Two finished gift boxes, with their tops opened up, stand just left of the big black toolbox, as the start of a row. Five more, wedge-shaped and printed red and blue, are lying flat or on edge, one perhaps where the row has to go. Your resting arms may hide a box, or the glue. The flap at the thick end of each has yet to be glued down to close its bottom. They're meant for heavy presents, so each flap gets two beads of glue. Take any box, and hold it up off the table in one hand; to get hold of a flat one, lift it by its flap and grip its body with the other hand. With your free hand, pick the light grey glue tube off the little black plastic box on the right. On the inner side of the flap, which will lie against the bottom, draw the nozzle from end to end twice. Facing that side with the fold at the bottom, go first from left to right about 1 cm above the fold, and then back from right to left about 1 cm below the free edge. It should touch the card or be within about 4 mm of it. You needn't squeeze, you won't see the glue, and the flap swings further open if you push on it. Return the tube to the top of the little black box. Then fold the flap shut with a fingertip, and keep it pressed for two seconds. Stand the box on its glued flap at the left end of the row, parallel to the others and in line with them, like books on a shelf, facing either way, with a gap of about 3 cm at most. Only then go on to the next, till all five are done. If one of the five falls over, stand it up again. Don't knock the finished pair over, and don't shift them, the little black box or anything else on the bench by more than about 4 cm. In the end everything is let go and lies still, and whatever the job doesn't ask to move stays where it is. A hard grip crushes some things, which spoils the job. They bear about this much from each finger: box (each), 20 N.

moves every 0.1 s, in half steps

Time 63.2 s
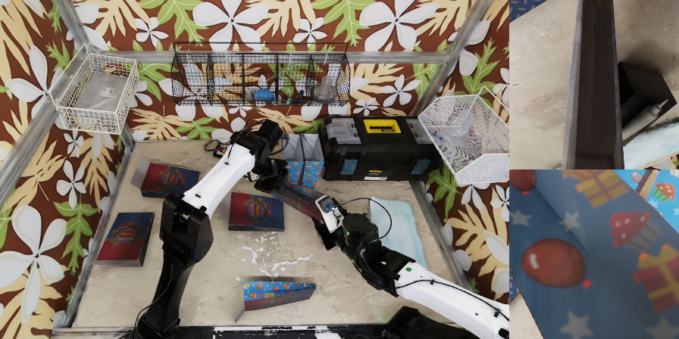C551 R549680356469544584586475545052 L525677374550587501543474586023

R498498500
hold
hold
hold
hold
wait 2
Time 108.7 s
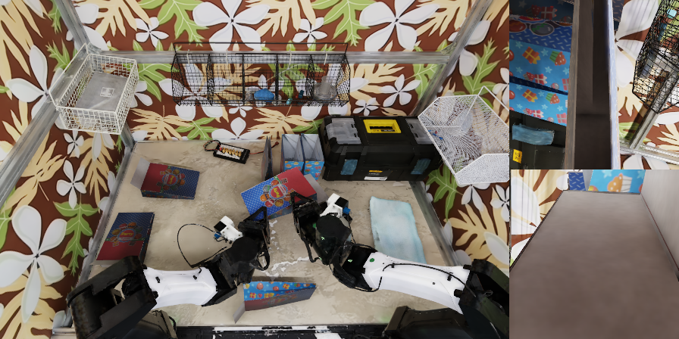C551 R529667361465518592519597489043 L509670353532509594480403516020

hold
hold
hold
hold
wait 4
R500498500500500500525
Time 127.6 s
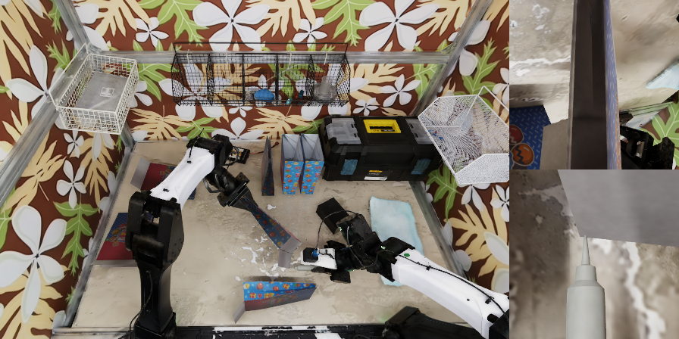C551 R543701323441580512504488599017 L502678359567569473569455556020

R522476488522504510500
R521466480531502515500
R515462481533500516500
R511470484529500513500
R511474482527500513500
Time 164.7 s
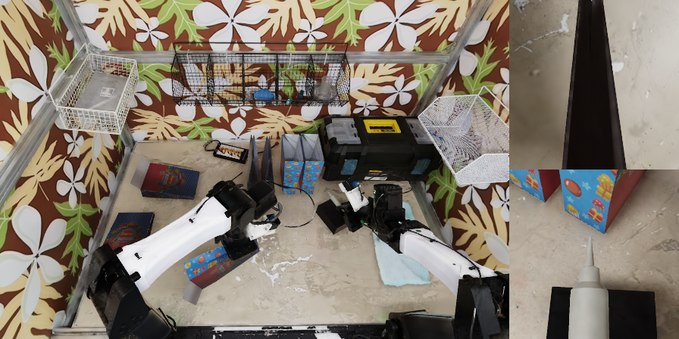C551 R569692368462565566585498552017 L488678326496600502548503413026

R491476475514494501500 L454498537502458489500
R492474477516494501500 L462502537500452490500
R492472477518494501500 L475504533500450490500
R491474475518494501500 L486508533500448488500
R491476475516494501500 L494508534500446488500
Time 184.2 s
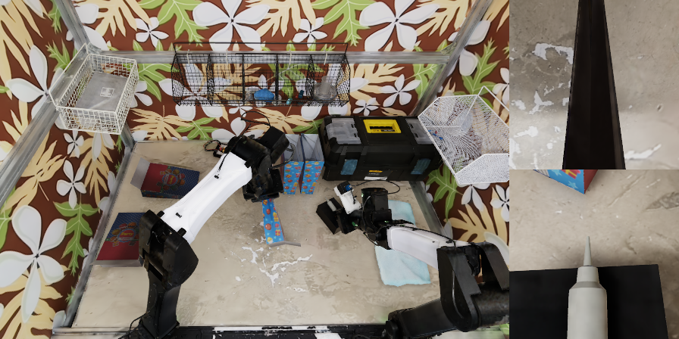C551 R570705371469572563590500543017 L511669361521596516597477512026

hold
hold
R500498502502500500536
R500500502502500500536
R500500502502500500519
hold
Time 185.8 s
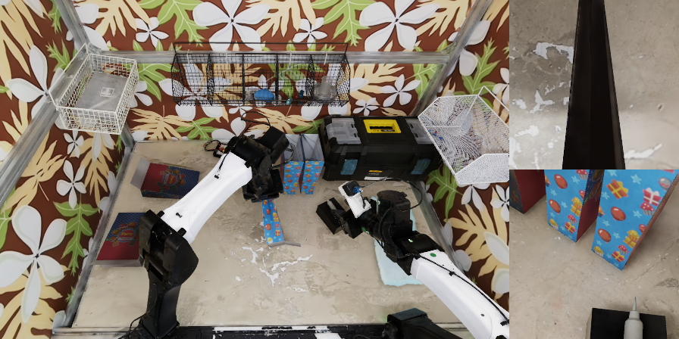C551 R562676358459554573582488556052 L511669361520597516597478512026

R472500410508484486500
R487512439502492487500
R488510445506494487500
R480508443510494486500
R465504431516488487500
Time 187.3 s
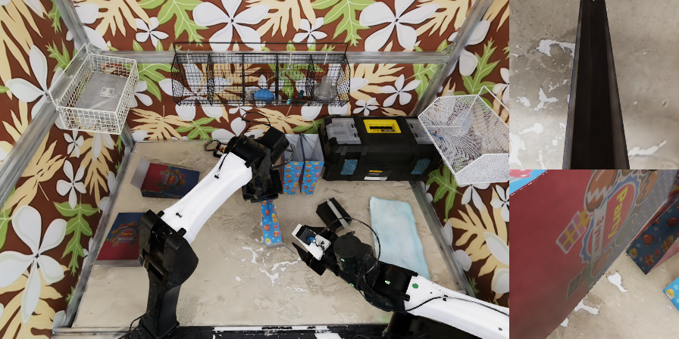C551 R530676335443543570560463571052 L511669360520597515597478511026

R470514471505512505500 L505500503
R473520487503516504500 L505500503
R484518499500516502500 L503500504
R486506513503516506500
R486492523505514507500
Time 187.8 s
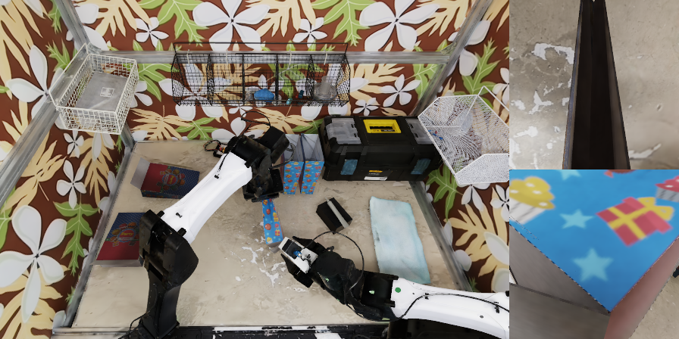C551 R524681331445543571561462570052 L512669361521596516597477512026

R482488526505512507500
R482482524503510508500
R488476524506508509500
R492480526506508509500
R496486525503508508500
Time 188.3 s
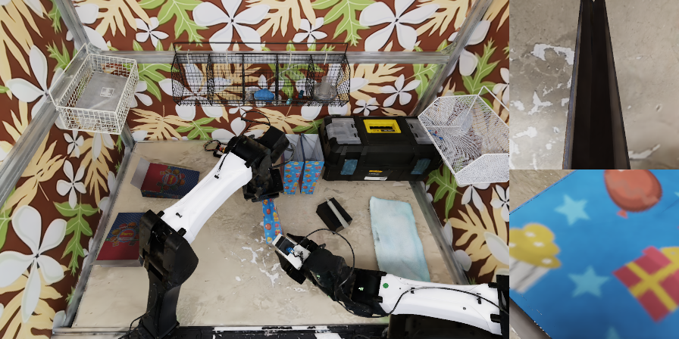C551 R520681333446542572562463569052 L512669361521596517597477512026

R497490527503506506500
R494488525503506506500
R496488521503504506500
R496486513503502504500
R498486511
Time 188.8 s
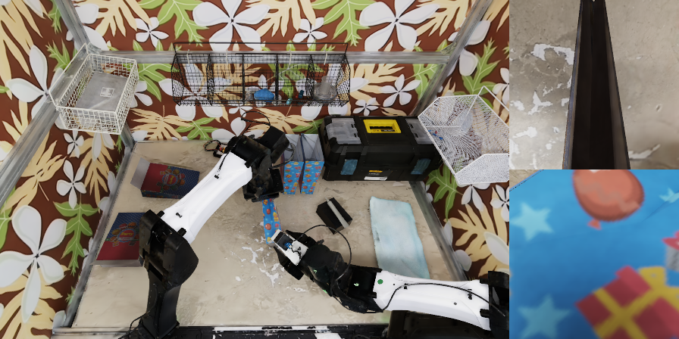C551 R520682336446542573564463568052 L512669361521596516597477512026

R499486508
R499486508
R500486510505504503500
R502486510505504503500
R501486508503504504500
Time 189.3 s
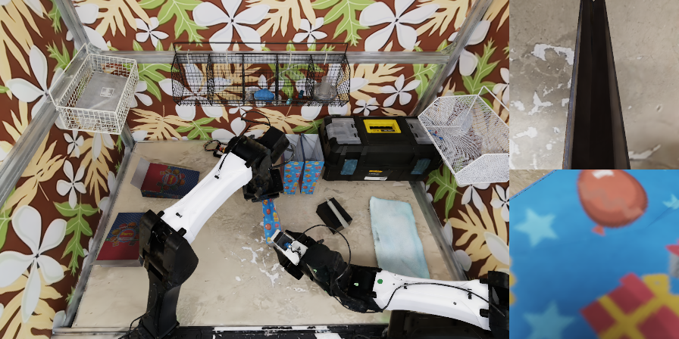C551 R520682336446542573563463568052 L512669361521596517597477512026

R501486508503504504500
R499486506503504504500
R499486506503504506500
R499486506503504506500 L497500496
R499488506503502506500 L497500496
R499488506503502506500 L499500496
R499488506503502506500 L497500496
R499488504503502504500 L497500496
R499488504
R499488504
R499490504
R499490504
R498490502
R500490502
R500492502
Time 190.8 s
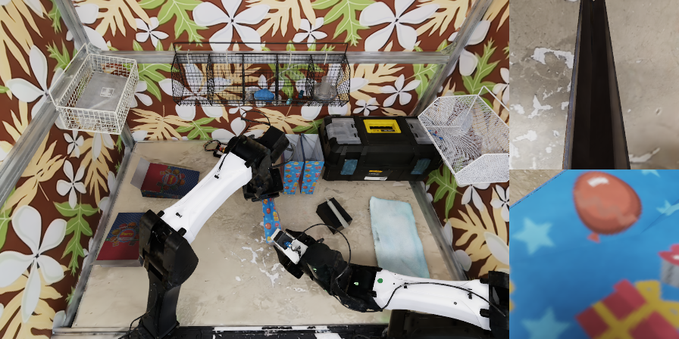C551 R520681337446542573563463568052 L512669362521596517597477512026

R500492502
R500492502
R500492502
R500492502
R500494502
R500494502
R500494502
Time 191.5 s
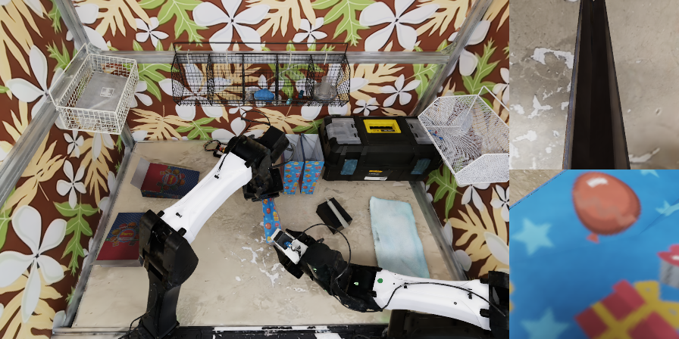C551 R520681337447542573563463568052 L512669362521596517597477512026

R500494502
R500494502
R500494502
R500494502
R498494502
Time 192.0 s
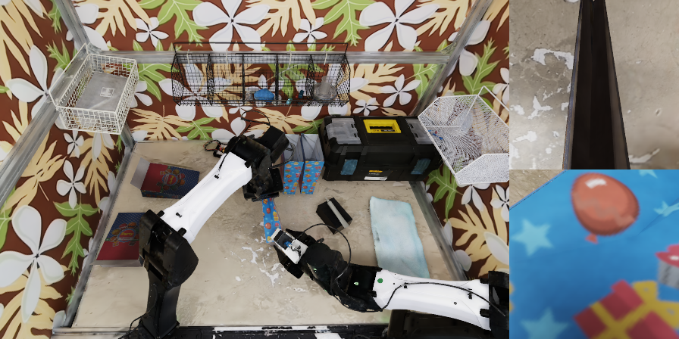C551 R520681337447542573564463568052 L512669362521596518597477512026

R500496500
R500496500
R500496500
L501500496
L499500496
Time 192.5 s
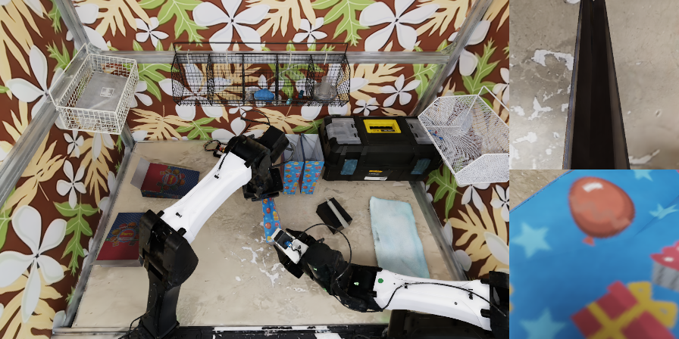C551 R520681337447542574564463567052 L511669362521596518597477512026

L499500496
L501500496
L501500496
L501500496
L501500496
R504520491 L501500496
R509538482 L501500496
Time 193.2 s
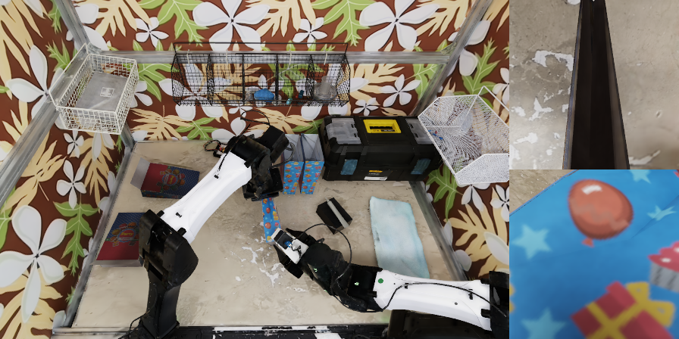C551 R520680337447540574564463567052 L511669362521596518597477512026

R520546456 L501500494
R530554430 L501500494
R538562418492498491500 L503500495
R542584415484494480500 L503498506508500499500
R546616419478490465500 L503494516516498497500
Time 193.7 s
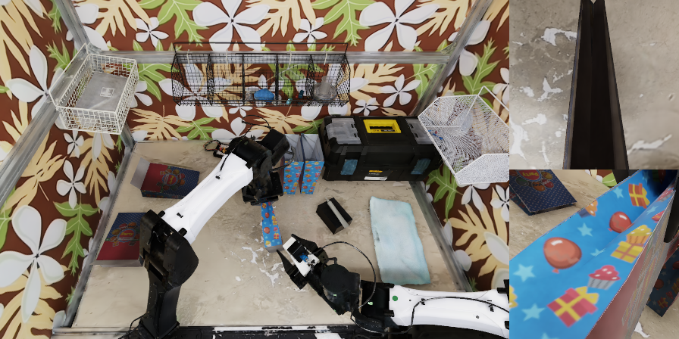C551 R522671328443523579574472562052 L510671358518598512597481513026

R544632437476488456500 L502490520517498495500
R539640454477488449500 L503474526519498493500
R533642468478488447500 L505464530521498492500
R527642469480486445500 L505464530521496492500
R525640467482484444500 L503466528521496492500
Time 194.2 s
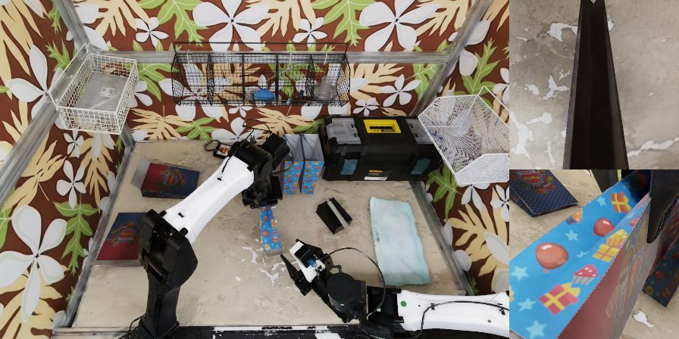C551 R524672325443523579575476561052 L510673358517598512598482512026

R529636466476478445500 L494464534535496494500
R529622466470474448500 L482466534548494495500
R526590473468472457500 L471472532555494500500
R523566480467472465500 L473474539559494502500
R517556483468470467500 L475474551563494501500
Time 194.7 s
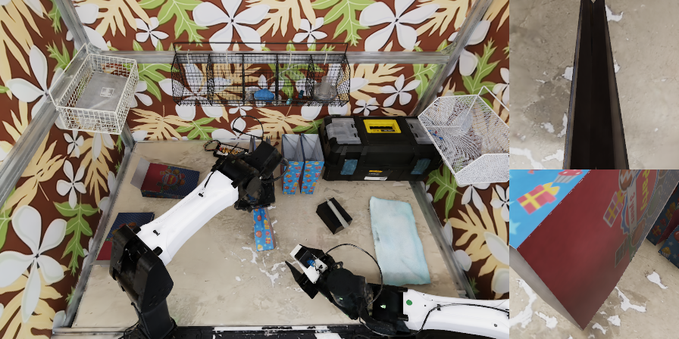C551 R527679325441537572568474568052 L504670359517592535597479509026

R513550483468466469500 L474476558563494501500
R511548482468466471500 L472470562565494502500
R511546480469464473500 L473464566567494502500
R507544481469464473500 L470458568567496502500
R507542481467462475500 L468454571567496502500
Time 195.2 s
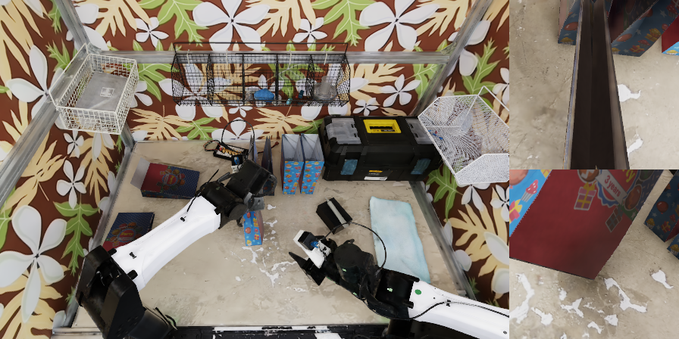C551 R529677331437544564562479575052 L497670364513577563598481503026

R505538483467462477500 L464450573568496504500
R503542481466462478500 L458448581570494504500
R503544481464460480500 L454446585570494504500
R503540481462460482500 L453444588570496504500
R503536483463460484500 L454440596570496506500
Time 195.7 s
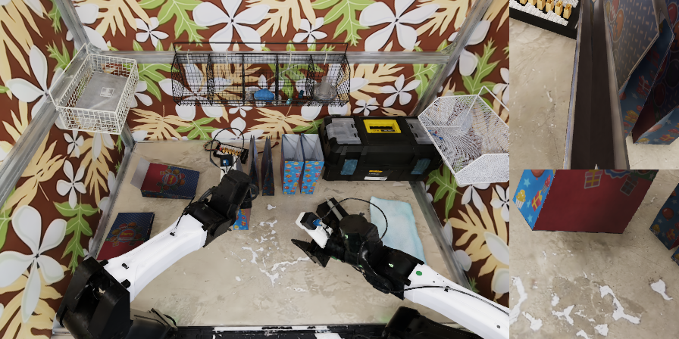C551 R530674339432549554554484582052 L488669374509553584599486498026

R501530484461460489500 L453438600570498508500
R499536470465464488500 L469440579558498504500
R498536468466464490500 L476458582550498505500
R498536468464464490500 L481476587542498509500
R501532473462466493500 L475490590539498511500
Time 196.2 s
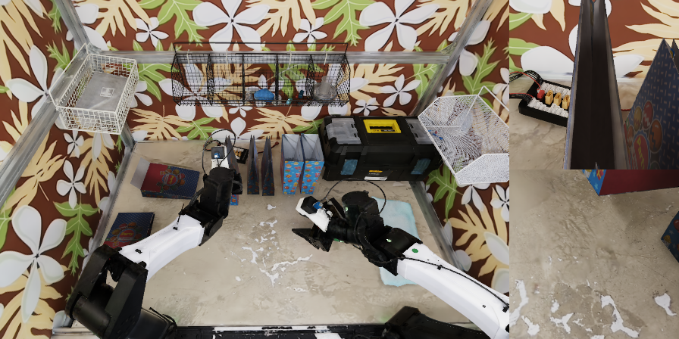C551 R530671345427552544545489588052 L481665389505529596600492497026

R504528477462468495500 L483510588530498511500
R501526471463468497500 L497518584526498510500
R501524471461468497500 L505522584522498510500
R500520478459466499500 L516526578518496507500
R503518481458466502500 L521522571517496503500
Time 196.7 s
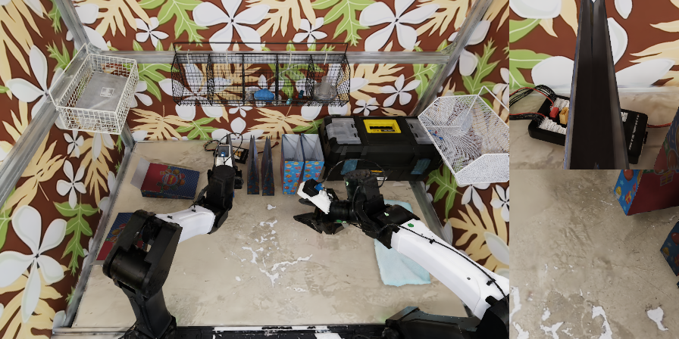C551 R531667353423553535538494592052 L480677403501525597600501499026

R501522469460468501500 L517510552516496501500
R502522465458468503500 L521514537514496499500
R500518464458468503500 L523516528514496498500
R502518465458470503500 L523512526513498496500
R502516465458472505500 L520512521511498496500
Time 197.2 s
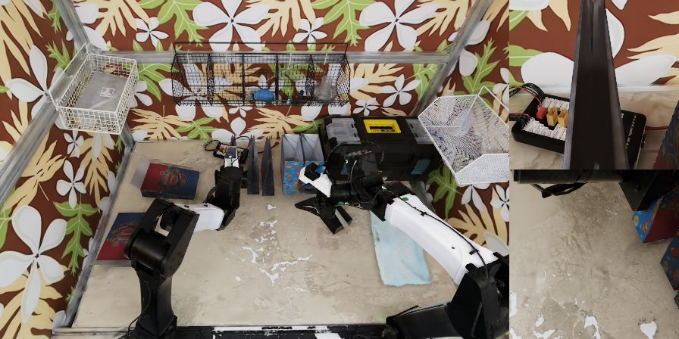C551 R532665359419554525529499596052 L484684407499524597600503500026

R501516459459472507500 L511506516511498496500
R501516459457472508500 L507504515511498496500
R500518455459476507500 L507504515509498496500
R499518451459478507500 L506508513508498499500
R501516449459478507500 L508510513508498499500
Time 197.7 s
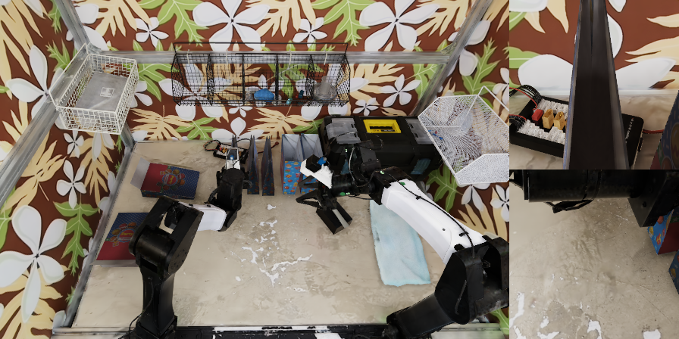C551 R532663363417553516522504598052 L485685408498521598600502501026

R500512455461478509500 L508514513508500499500
R503510459459480509500 L508516513506500499500
R502512455459480509500 L508516511
R501514451461482509500 L506514509
R498516445461484507500 L506514509
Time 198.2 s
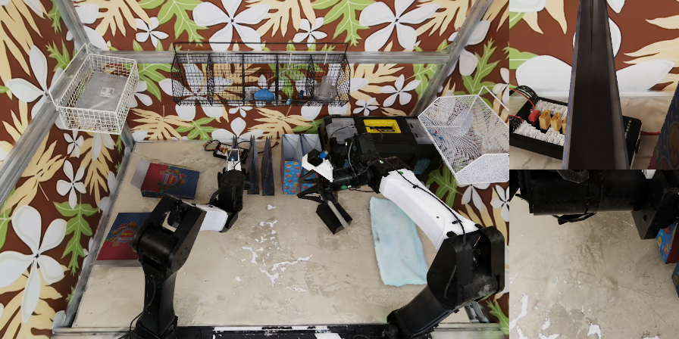C551 R533662365415552511517507598052 L485686408498520598600501501026

R498516443463486507500 L506514509
R498516445463488507500 L506514509
R499514447465488506500 L506512509
R499516447465488506500 L506514509
R499514451467490506500 L503512508
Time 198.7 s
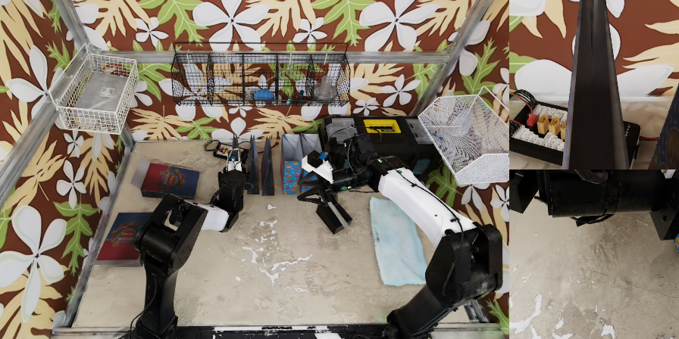C551 R532663363414551506514511598052 L486686409498518598600501502026

R500512457470494503500 L503512504
R502506463474496503500 L502514500
R503506469480498500500 L502514500
R504508477484498499500 L502514500
R503508485487500498500 L502514498
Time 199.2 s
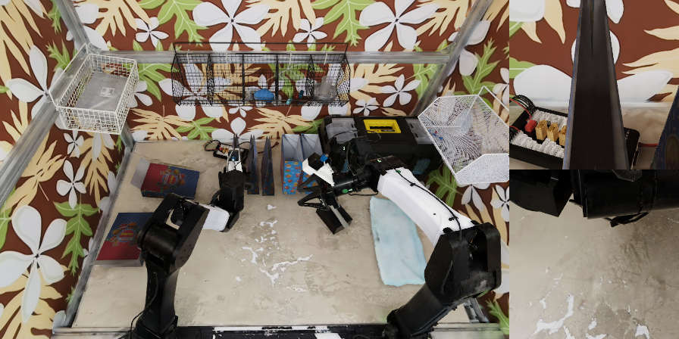C551 R532663359413549499511521597052 L486685410498516599600500502026

R503506491491500497500 L500514498
R501504496 L500514498
L500512498
L500512498
L500512498
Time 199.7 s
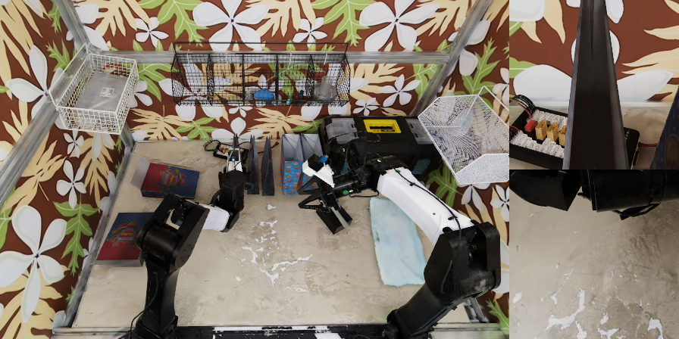C551 R532664358413549497511524596052 L486686410498516599600500502026

L500512498
L500512498
L500512498
L498512498
R487500504502496498528 L495510493496500501540
R474500505502492498528 L491510485496500501540
R465500506502488498515 L487492462502500500535
R459504499500486498500 L486454446511500494513
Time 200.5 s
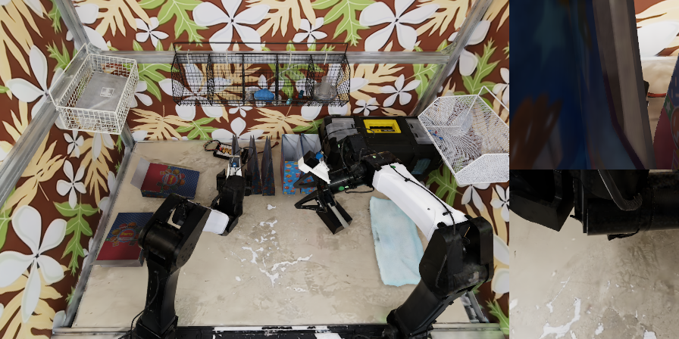C551 R529663360413549495507523597080 L484696405498527596600506501074

R461504497500486498500 L489430429517500491507
R465504496499486496500 L490404423522498488500
R475504494500488498500 L492384446530496485500
R477504494500488498500 L467390461527496481500
R476506492500490498500 L438406472521496480500
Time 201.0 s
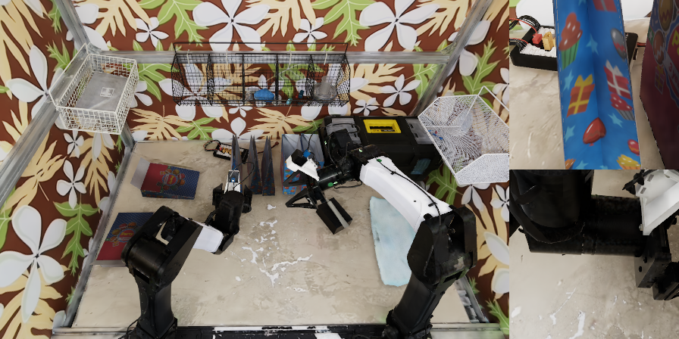C551 R522663361414550489500522597080 L483695390500531595600508497077

R473504495498488498500 L420416472517498479500
R472504493498488498500 L412416483515500479500
R473504495498488498500 L417418491513504479500
R474504492498488498500 L420424494511508480500
R480502491498490498500 L448432495513508481500
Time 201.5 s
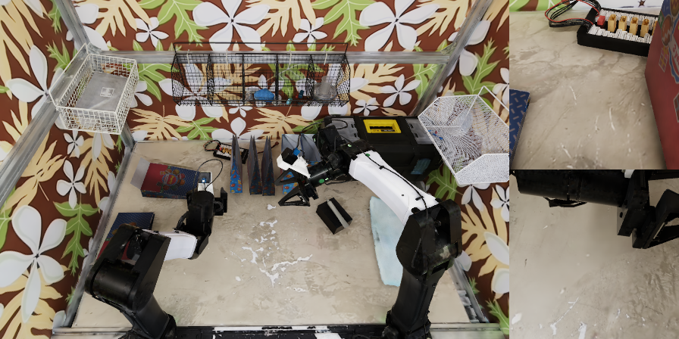C551 R517663362415550484494522597080 L463692386499537593600502500077

R482502491498492498500 L449436497513510483500
R480504489498490498500 L445436500512510486500
R476504492498490498500 L427432499512510486500
R480506491498490500500 L441426502516506489500
R482506491496492499500 L448428503517510491500
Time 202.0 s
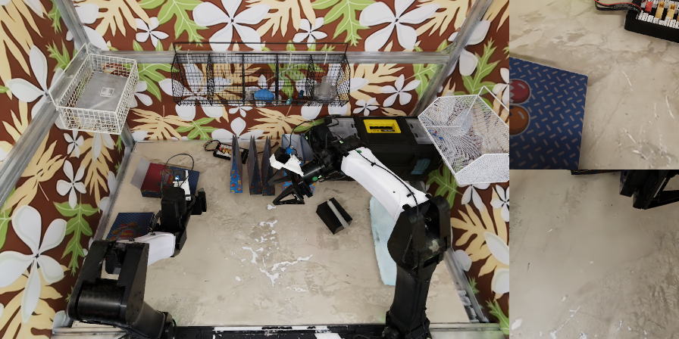C551 R513663362416550480490522597080 L449692385503543590600495500077

R482504491496490499500 L446432504515512493500
R476502492498490500500 L428428507513512494500
R480504489496490501500 L441418513519508494500
R483506487496490501500 L449408519522510496500
R482502489496490501500 L445406522522512498500
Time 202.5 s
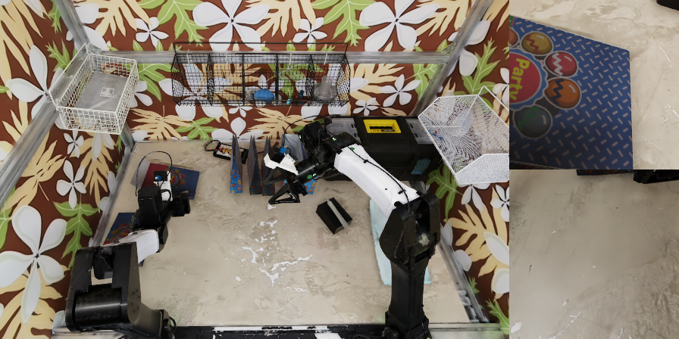C551 R510663363417551477486521597080 L437694383507551586599488498077

R478502490496490501500 L427404521520512498500
R481502487496492501500 L437408521523508502500
R483502487494492501500 L443418520519510503500
R484502489494492501500 L440428519514512501500
R480502491494490501500 L422430520513510502500
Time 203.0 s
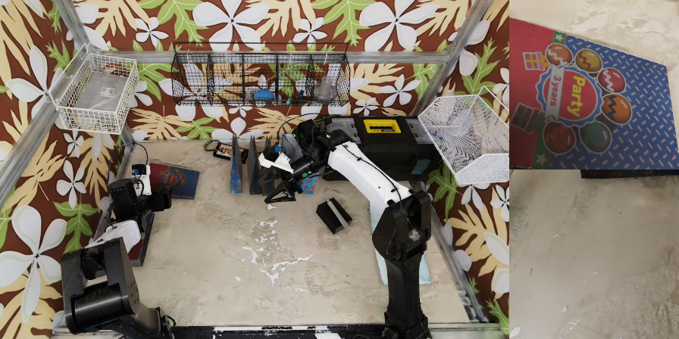C551 R507662363418551474483521596080 L422690384511552584599483498077

R484504489494490501500 L434432518515508503500
R483504485494490501500 L440436517513510504500
R485504484494492501500 L438436517511512504500
R483502487494492501500 L420434518511508504500
R485502486494492501500 L429434515514506508500
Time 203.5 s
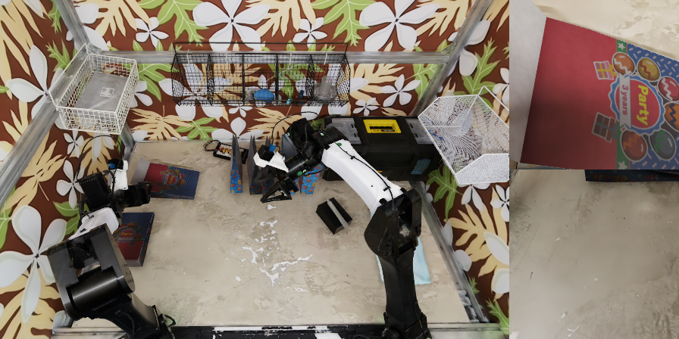C551 R504662363419551471479520596080 L408688386513556581598479499077

R486502488494492501500 L445440512514508508500
R489504486494494501500 L455444512512510508500
R489504486494494501500 L452442515512508508500
R491504485494494501500 L452440515514506510500
R490504488494494501500 L462440513516506509500
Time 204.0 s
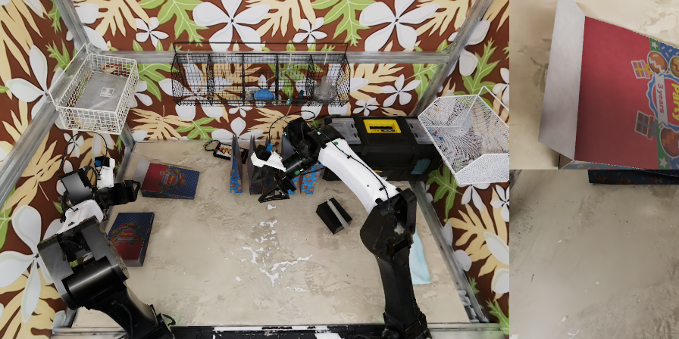C551 R502662363419551470477520595080 L400687386517560578597476498077

R492504489494494501500 L468442514516506509500
R492504487494494501500 L470442514516504509500
R494504487494494501500 L468440516518504511500
R494504487494496501500 L466440516518504511500
R492504487494496501500 L464440517519504513500
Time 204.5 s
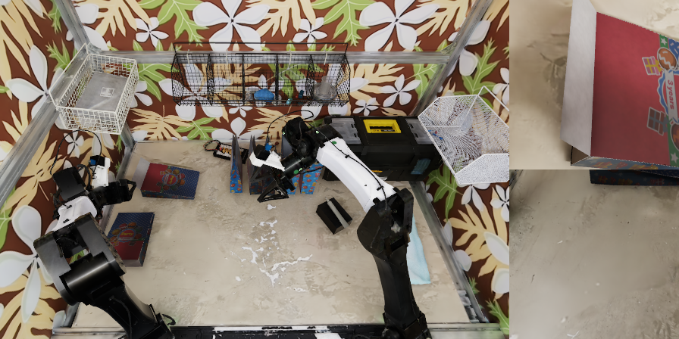C551 R502662363420551469476520595080 L397687386519562577596474498077

R492504487494496501500 L470440515519502513500
R494504489494496501500 L476440514521502513500
R497504492494498501500 L480440516521502513500
R499502494 L480438516521504515500
R499502494 L481438518521502515500
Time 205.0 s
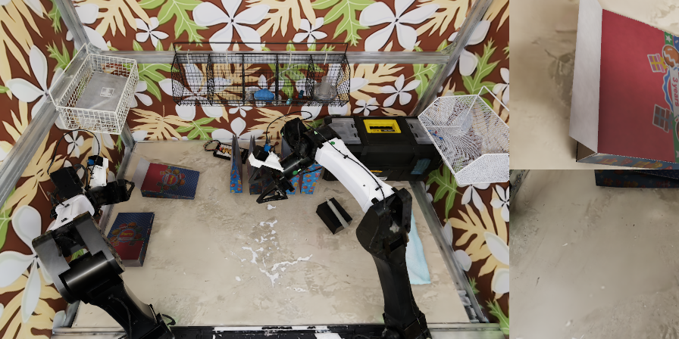C551 R501662363420550467475522594080 L396687385519562576596473498077

R499502494 L481438518523502514500
R499504496 L482444515521502513500
R499504496 L486452513518502511500
R500506498 L492458510514502510500
R500506498 L497466507510502508500
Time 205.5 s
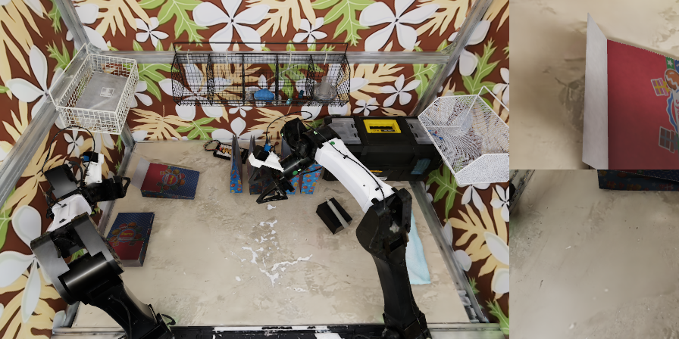C551 R501662362420549467475522594080 L393682387517557580597477495077

R500506498 L501476504507500505500
R500504498 L500488502
hold
L502508498
L502510498
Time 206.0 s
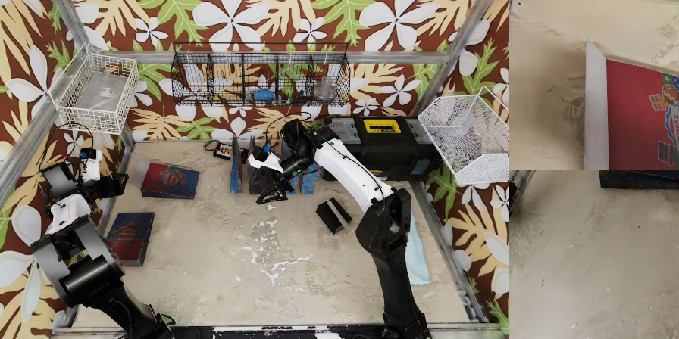C551 R501663362420549466474523594080 L393679388516555582598480494077

L502510498
L502510498
L502510498
L502510498
L502510498
L502510498
L502508498
L502508498
L502508498
L502508498
L502508498
L502508498
L502506500
L500504500
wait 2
L502520524497500494500
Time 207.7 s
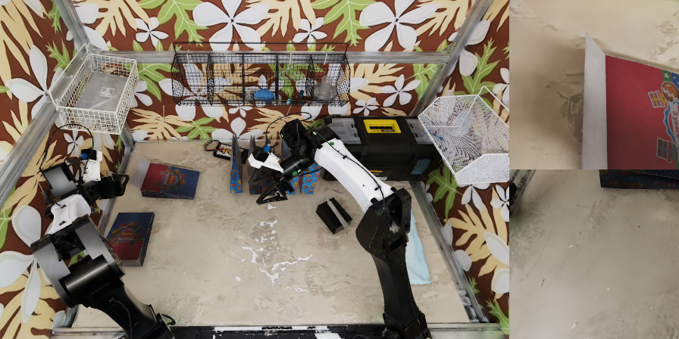C551 R501663362420549466474523594080 L393680388516555582598479495077

L505536550496502487500
L501534551498500488500
L503532564499502486500
L501522571504500487500
L496504566508500490500
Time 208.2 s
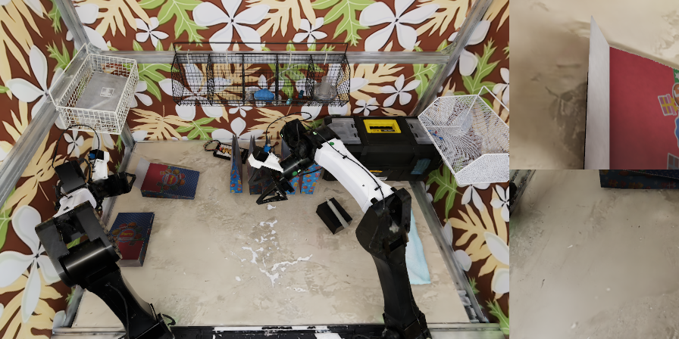C551 R501663362420549466474523594080 L394690396522559578595469497077

L500512569508502488500
L502514567506502487500
L499510565508502488500
L510512553507502493500
L517510540507502495500
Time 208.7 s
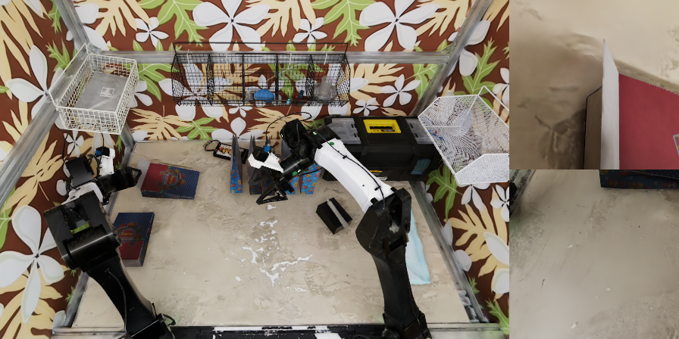C551 R501663362420549466474523594080 L395697404526558577592461498077

L512500532508502499500
L510500531508502499500
L507504529508502501500
L507506529508502501500
L507504525508502501500
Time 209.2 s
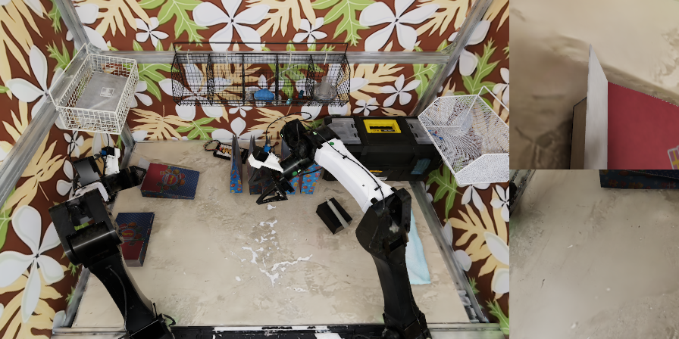C551 R501663362420549466474523594080 L398699407528556578591459497077

L506502523506502501500
L506502521506500501500
L506508521
L508512523
L506514521
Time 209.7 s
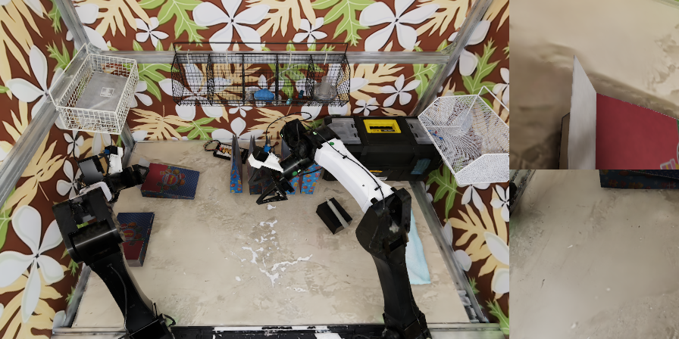C551 R501663362420549466474523594080 L400700410529555578591458496077

L503512516
L498508513
L494504511
L494506509
L496506509
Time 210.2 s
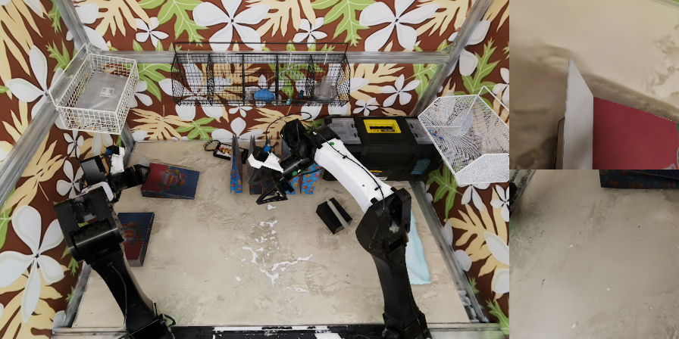C551 R501663362420549466474523594080 L400700410529554579591458496077

L496504509
L497502507
L499500504
L499496504
L498496502
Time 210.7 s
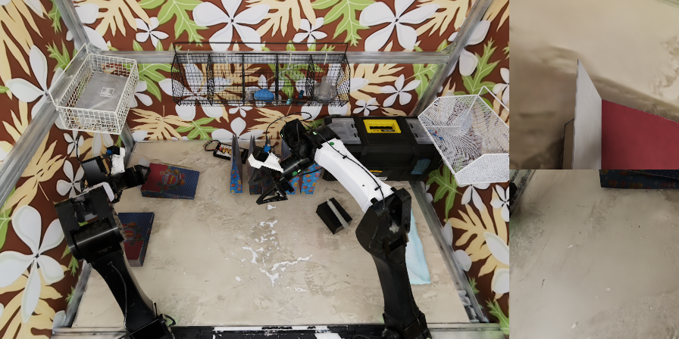C551 R501663362420549466474523594080 L400701411528554579591459496077

L500496502
hold
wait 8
L500498500500500498460
L500498500500500498460
L500500500500500498460
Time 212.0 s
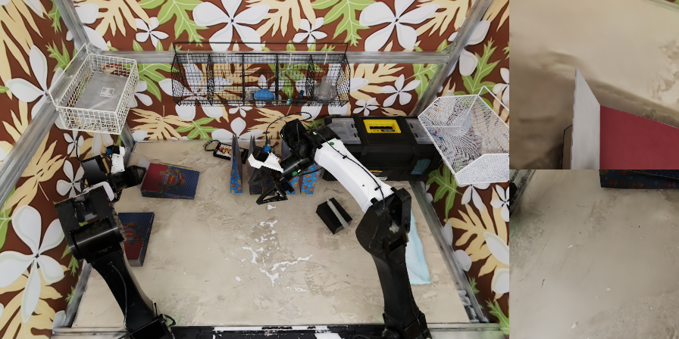C551 R501663362420549466474523594080 L400701412528554580591459496034

L500502498500502498467
L502502498500502498476
L502502498500502498494
L504504497
L502504498
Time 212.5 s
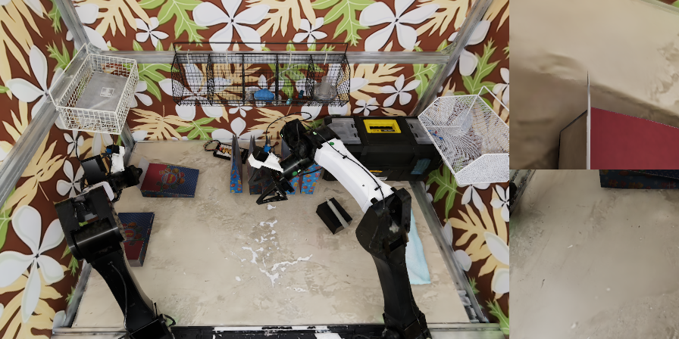C551 R501663362420549466474523594080 L400700412528554580591459496002

L504504497
L504504497
L504504497
L502504498
L502506498
